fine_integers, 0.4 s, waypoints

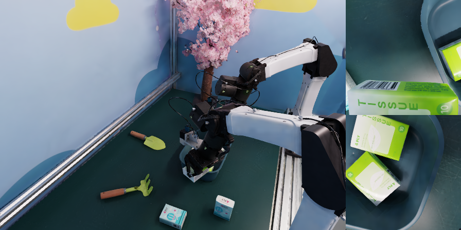R 288 -119 124, 23 7 -97, 27 -96 0, 93. L 302 147 117, 28 0 -96, -39 -91 -11, 66. Camera 157 611 651, 38 -74 -56, -89 -46 0
28833,-11872,12374,-30567,-4252,-3784,9257,30211,14686,11696,-29910,6380,-4257,6625

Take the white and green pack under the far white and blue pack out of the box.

32316,-5788,10445,-31157,470,-5194,9262,25616,24806,12979,-27498,15756,-5186,6278
